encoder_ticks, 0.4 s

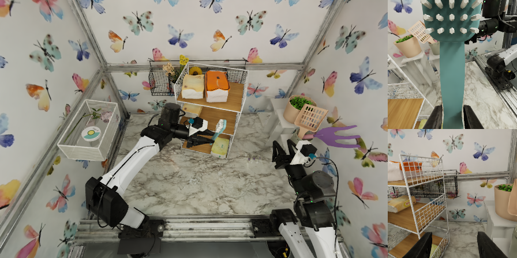R joints 3 19 34 -8 -3 3, 233 -283 368, 99 12 12, 13 -99 -5, 53. L joints -30 86 82 -24 65 39, 262 -7 373, -11 -97 -20, -96 16 -23, 24. Camera -120 62 896, 63 0 -77, -1 -100 -1
2086,2260,2430,1957,2010,2087,53,1711,3025,2982,1775,2791,2493,24

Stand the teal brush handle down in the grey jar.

2045,2247,2348,2115,1774,2091,53,1631,3163,3114,1636,2820,2658,18
